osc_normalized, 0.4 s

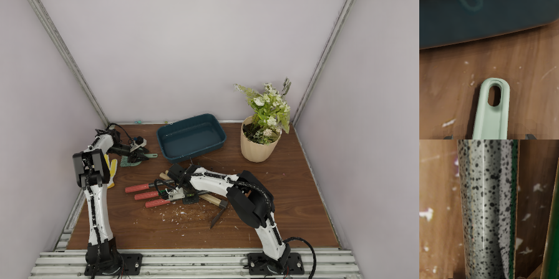R 261 33 25, 15 11 -98, 97 17 17, 38. L 503 281 18, 15 -80 -58, -98 -18 0, 46. Camera -127 -70 883, 65 1 -76, 0 -100 -1

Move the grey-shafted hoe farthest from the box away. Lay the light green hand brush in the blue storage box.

[-0.002, -0.002, -0.004, 0.000, 0.000, 0.000, 0.20, 0.000, 0.000, 0.000, 0.000, 0.000, 0.000, 0.02]
